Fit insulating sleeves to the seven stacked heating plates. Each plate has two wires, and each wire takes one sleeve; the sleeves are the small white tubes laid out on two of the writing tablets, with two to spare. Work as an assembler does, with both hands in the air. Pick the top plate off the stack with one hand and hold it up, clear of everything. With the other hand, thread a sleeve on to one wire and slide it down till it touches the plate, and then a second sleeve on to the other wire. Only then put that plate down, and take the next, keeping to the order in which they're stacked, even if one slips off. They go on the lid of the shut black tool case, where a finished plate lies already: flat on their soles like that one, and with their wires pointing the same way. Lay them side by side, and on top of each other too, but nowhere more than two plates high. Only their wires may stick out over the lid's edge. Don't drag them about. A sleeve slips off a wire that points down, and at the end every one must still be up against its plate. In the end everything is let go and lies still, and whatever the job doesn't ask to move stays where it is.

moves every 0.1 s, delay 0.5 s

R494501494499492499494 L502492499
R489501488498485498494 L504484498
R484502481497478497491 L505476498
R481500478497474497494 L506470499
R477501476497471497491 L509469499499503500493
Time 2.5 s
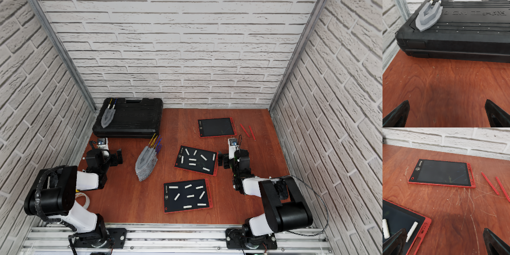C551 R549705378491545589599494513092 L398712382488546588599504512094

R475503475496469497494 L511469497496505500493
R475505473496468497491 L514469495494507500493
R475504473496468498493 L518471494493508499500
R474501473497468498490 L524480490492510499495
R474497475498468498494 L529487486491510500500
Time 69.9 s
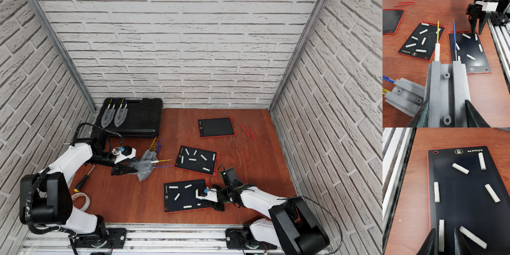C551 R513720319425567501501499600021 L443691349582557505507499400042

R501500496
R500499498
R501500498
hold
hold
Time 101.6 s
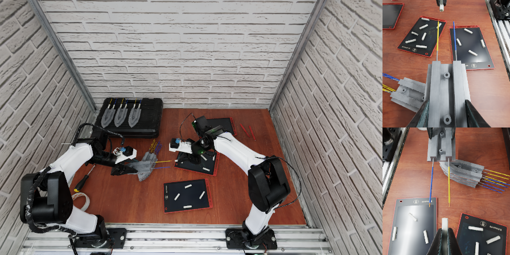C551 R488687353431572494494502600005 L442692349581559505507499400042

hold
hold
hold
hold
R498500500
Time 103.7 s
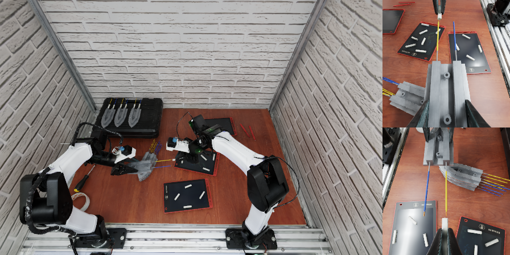C551 R485685354431572495494501600005 L443691348582557505507498400042

R495500500
R493500500
R494499500
R496498501
R498498501
R499499501
hold
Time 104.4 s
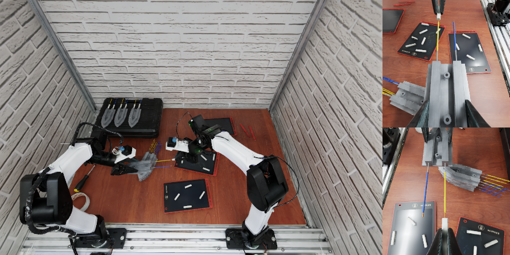C551 R484685354431572495494501600005 L443691349582558505507499400042

hold
R486500499
R472502498
R462503497
R463504498
R469502501
R478500501
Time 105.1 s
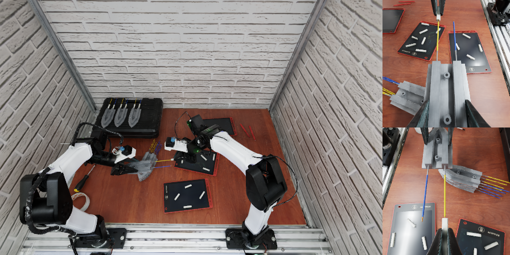C551 R483685354431572495494501600005 L443691349582558505507499400042

R482499500
R485499500
R485500500
R486501500
R488500500
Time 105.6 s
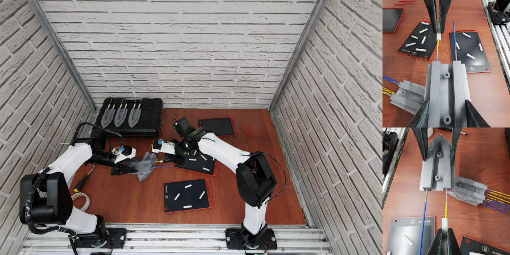C551 R469687353432573494493501600005 L442691349581558505507499400042

R489500500
R489500500
R489500500
R492500500
R495500501
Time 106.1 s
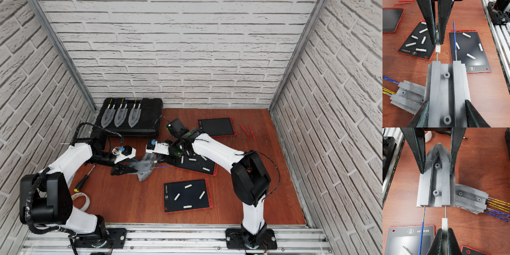C551 R464687352431573495494501600005 L442691349581558505507499400042

R498499501
R498499501
R498499501
hold
hold
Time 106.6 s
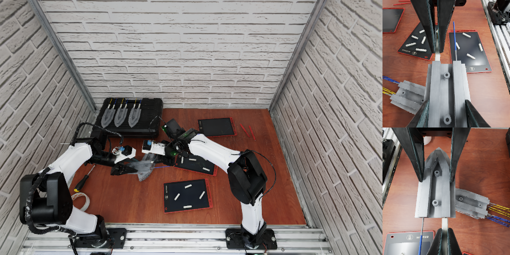C551 R461688352431573495494501600005 L442691349581558505507499400042

hold
hold
R499500500500499501514
R499500500500499501513
R499500500500499501510
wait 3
R510487499
R519475500
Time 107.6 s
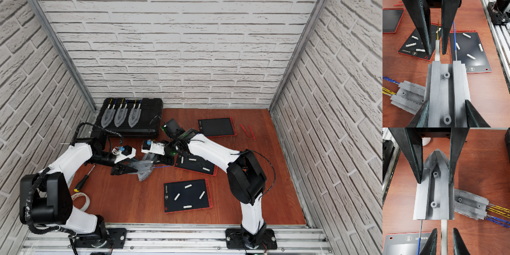C551 R461688353431572495494501600017 L442691349582558505507499400042

R533474501
R545474501
R554477500500499502500
R543485494
R542495488498497500500
R543502484498497500500
R550504482498497500500
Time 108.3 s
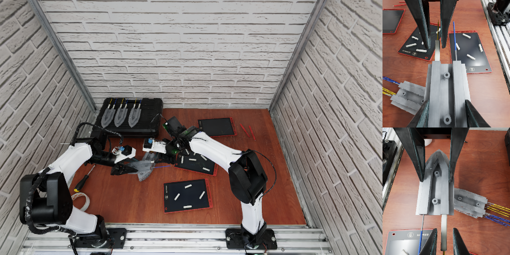C551 R465683354431572495494501600017 L443691349582558505507499400042

R541499486
R530504479500497502500
R523514468499496502500
R523523459498496502500
R517514471500498503500
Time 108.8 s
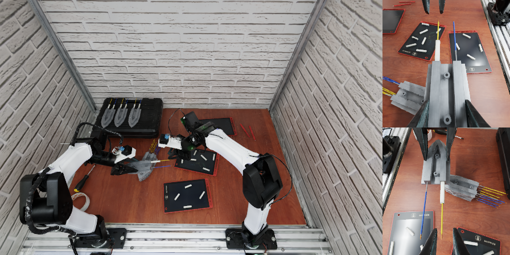C551 R484682354430571495494501600017 L443691349582558505507499400042

R510512474502498504500
R506514473503498505500
R508522466501499504500
R505516472501499503500
R503515474501500504505
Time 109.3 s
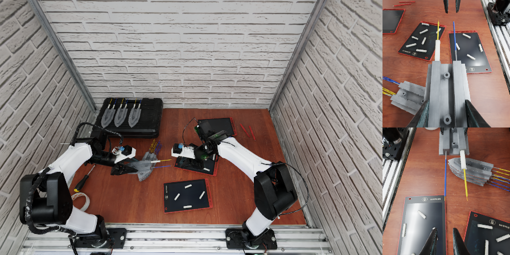C551 R492689344430571492492503600017 L443691349582558505507499400042

R503516474501500504505
R507524466500500504500
R505517473500500503500
R504518475501501503500
R503519476501501504500
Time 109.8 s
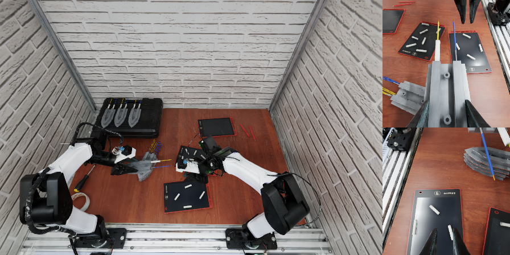C551 R495698334428569492490501599020 L443691349582558505507499400042

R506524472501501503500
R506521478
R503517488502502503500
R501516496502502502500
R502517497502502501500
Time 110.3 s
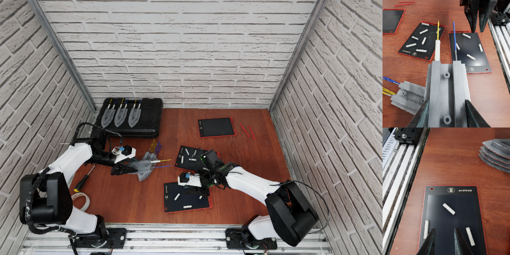C551 R497707322427568489487502599021 L443691349582558505507499400042

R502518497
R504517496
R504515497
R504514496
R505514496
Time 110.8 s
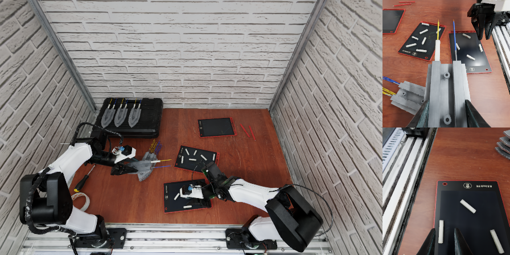C551 R497713317425566489487501599021 L443691349582558505507499400042

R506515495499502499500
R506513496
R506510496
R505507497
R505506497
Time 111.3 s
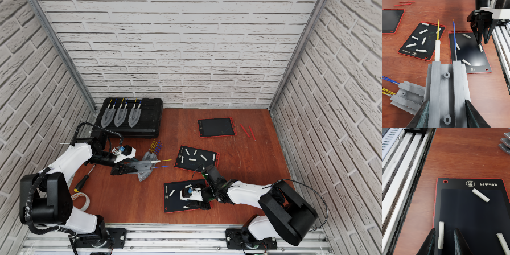C551 R497718316424565490486500599021 L443691349582558505507499400042

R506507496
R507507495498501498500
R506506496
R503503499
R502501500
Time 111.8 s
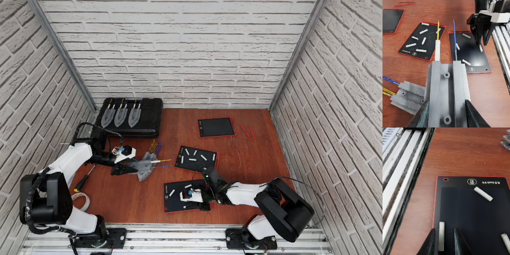C551 R496719316424564490487499599021 L443691349582558505507499400042

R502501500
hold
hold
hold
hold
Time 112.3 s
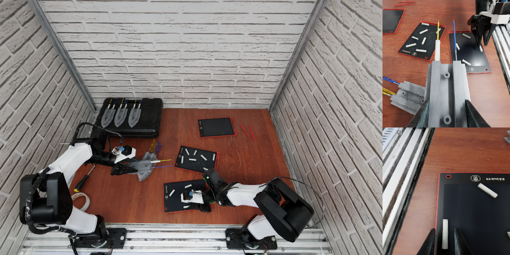C551 R498721315425565490487501599021 L443691349582558505507499400042

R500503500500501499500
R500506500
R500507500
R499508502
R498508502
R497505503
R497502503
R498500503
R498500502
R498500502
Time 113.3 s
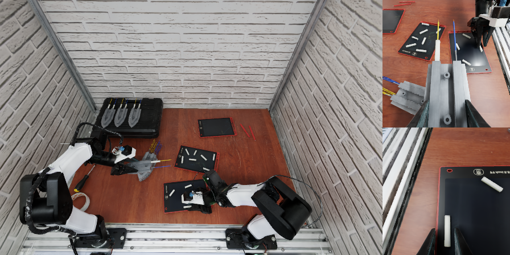C551 R499724314426566490488503599021 L443691349582558505507499400042

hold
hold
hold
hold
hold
